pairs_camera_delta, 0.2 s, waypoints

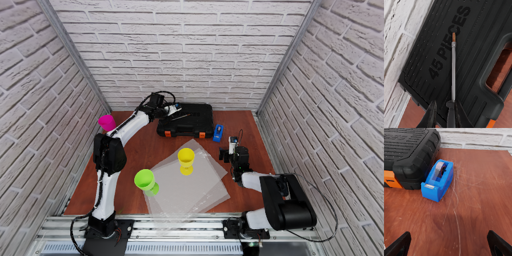R 216 121 840, -6 -39 92, 100 -8 3, 94. L -134 -80 899, 35 -2 94, 43 89 -14, 22. Camera 805, 1 -63 -78

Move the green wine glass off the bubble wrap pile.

R: position x=+0 y=+0 z=+0 | L: position x=-18 y=+39 z=-33 rotation rx=-5.4 ry=+3.3 rz=+8.5 grip=+13
